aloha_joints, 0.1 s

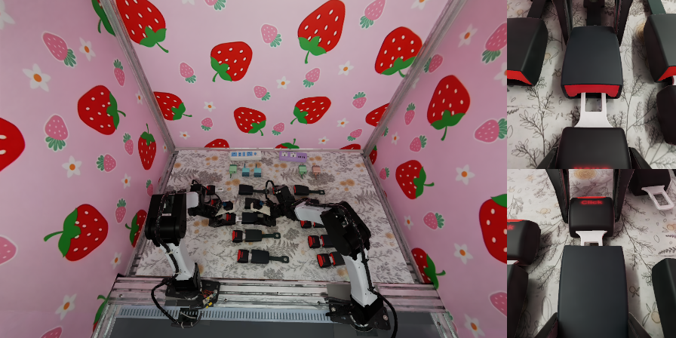R joints 39 128 77 0 -46 -42, 313 102 21, -11 83 -54, 99 13 -1, 47. L joints 9 106 51 -35 49 92, 296 222 21, 12 -75 -65, -99 -14 -2, 53. Camera -108 49 903, 62 9 -78, 13 -99 -1
[0.152, 1.855, 0.892, -0.618, 0.863, 1.603, 0.55, 0.683, 2.237, 1.339, -0.006, -0.801, -0.731, 0.49]

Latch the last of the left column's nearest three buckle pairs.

[0.151, 1.875, 0.891, -0.618, 0.895, 1.603, 0.42, 0.687, 2.244, 1.347, -0.005, -0.809, -0.732, 0.38]
